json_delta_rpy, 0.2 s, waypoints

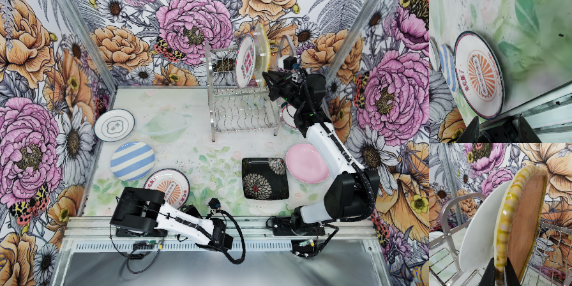R 448 -159 387, 79 61 -1, 61 -79 1, 10. L 47 130 76, 59 38 -71, -55 -45 -70, 39. Camera -153 30 951, 50 -1 -87, -1 -100 1

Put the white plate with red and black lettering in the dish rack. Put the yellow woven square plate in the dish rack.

{"right": {"position": {"x": 0.4, "y": -0.1, "z": -3.3}, "rotation": {"roll": 0.4, "pitch": 0.6, "yaw": -0.1}, "grip": 0.00}, "left": {"position": {"x": 4.0, "y": 22.5, "z": 6.2}, "rotation": {"roll": 6.1, "pitch": -2.1, "yaw": 0.8}, "grip": 0.43}}
